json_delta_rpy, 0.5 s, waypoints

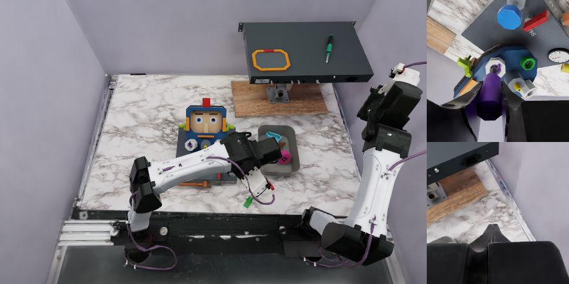R 303 -442 358, 84 -41 -36, -44 -90 0, 0. L 203 -30 216, 38 -7 -92, -60 74 -31, 22. Camera -164 42 956, 49 -1 -87, -1 -100 1

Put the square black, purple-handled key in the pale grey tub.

{"right": {"position": {"x": 0.0, "y": 0.0, "z": -0.1}, "rotation": {"roll": 0.0, "pitch": 0.1, "yaw": 0.0}}, "left": {"position": {"x": 4.4, "y": -2.6, "z": 1.1}, "rotation": {"roll": -1.6, "pitch": 1.6, "yaw": 1.3}, "grip": 0.10}}
